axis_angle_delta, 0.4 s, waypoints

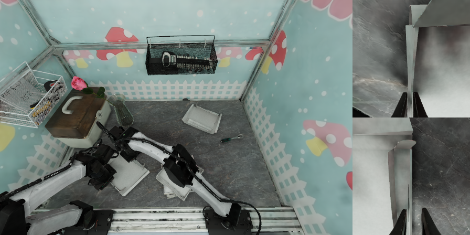R 283 152 45, 12 15 -98, 79 -62 0, 19. L 154 252 27, -2 0 -100, 80 -60 -2, 6. Camera -53 -79 796, 62 0 -78, 0 -100 0

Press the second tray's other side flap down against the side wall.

right position: -0.5 0.1 -0.2; rotation: -0.81 -0.39 0.44 0.2; gripper: 1.9
left position: 0.0 0.0 0.0; rotation: -0.15 0.06 0.99 0.1; gripper: 0.1
